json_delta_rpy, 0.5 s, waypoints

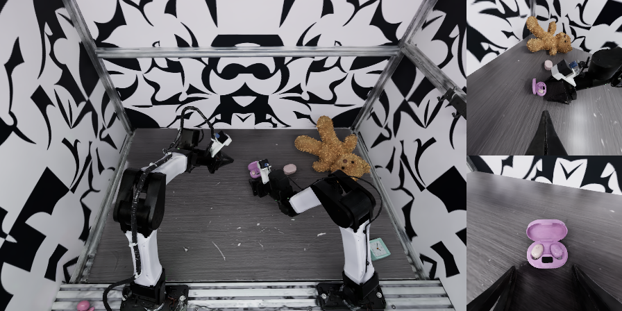R 442 -53 16, 78 36 -51, 42 -91 0, 80. L 440 71 146, 22 -87 -45, -93 -33 18, 1. Camera -115 73 879, 62 -1 -78, -1 -100 1

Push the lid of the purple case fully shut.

{"right": {"position": {"x": 16.5, "y": 4.1, "z": -4.7}, "rotation": {"roll": 0.4, "pitch": -1.5, "yaw": -0.2}, "grip": 0.85}, "left": {"position": {"x": 14.5, "y": -5.0, "z": -10.9}, "rotation": {"roll": -3.1, "pitch": -10.9, "yaw": -4.2}, "grip": 0.00}}
